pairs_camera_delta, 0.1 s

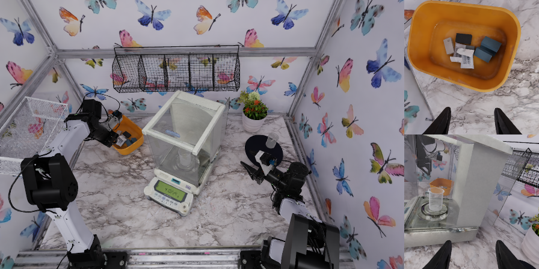R 173 91 798, -72 -50 47, 66 -71 26, 55. L -409 18 939, -2 25 97, 86 50 -11, 53. Camera 885, 0 -63 -77

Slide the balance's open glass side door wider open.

R: position x=-79 y=+43 z=+33 rotation rx=-14.4 ry=-5.2 rz=-8.6 grip=+1 | L: position x=+0 y=+0 z=-11 rotation rx=+0.2 ry=+0.6 rz=-0.2 grip=+1
